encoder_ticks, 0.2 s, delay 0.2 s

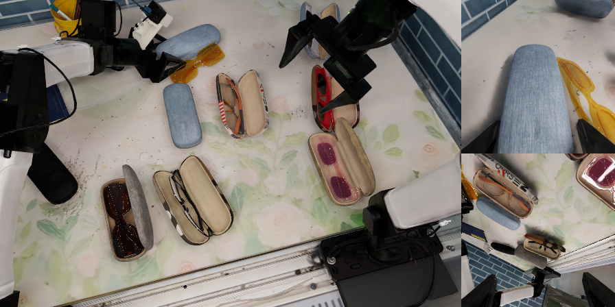R joints 0 77 73 -81 -27 58, 232 -227 209, 8 49 -87, -83 -45 -33, 89. L joints -22 152 114 -3 43 28, 541 -41 20, 25 -84 -49, -95 -30 3, 78. Camera -143 -11 694, 50 -12 -86, -25 -97 -1
2046,2929,2879,1128,1739,2709,89,1799,3782,3347,2015,2532,2372,78

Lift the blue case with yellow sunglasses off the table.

2046,2929,2879,1128,1739,2709,89,1797,3783,3347,2033,2517,2359,77
